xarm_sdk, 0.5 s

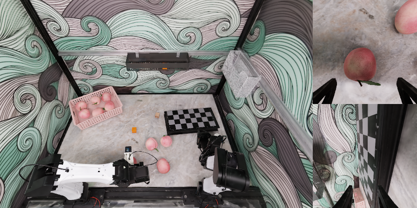R 338 -337 83, 94 9 -32, -32 -3 -95, 37. L 131 68 88, 55 3 -84, 6 -100 0, 94. Camera -124 -68 902, 65 0 -76, 0 -100 0
right.set_servo_cartesian([338.0, -337.3, 83.1, -109.0, 0.3, -84.6])
right.set_gripper_position(329)
left.set_servo_cartesian([130.8, 67.9, 87.6, -180.0, -33.3, 3.4])
left.set_gripper_position(842)

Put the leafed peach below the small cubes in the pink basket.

right.set_servo_cartesian([337.9, -337.2, 82.8, -109.0, 0.3, -84.6])
right.set_gripper_position(327)
left.set_servo_cartesian([137.8, 77.1, 94.6, -179.1, -35.5, 4.7])
left.set_gripper_position(850)
